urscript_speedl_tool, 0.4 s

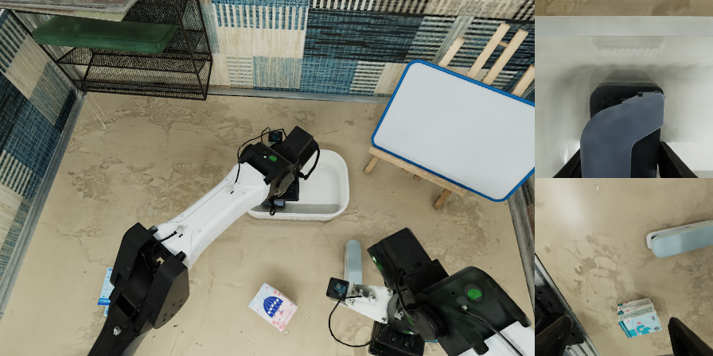R 198 628 35, 0 100 1, 34 -1 94, 91. L 10 736 319, 1 95 30, 100 1 -4, 56. Camera 762, -1 91 42, 100 1 0

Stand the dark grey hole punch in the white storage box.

speedl(in_tool([0.000, 0.000, 0.000, 0.00, 0.00, 0.00]), a=5) # right
rq_move(3) # right
speedl(in_tool([0.002, -0.001, -0.001, 0.00, 0.01, -0.01]), a=5) # left
rq_move(58) # left
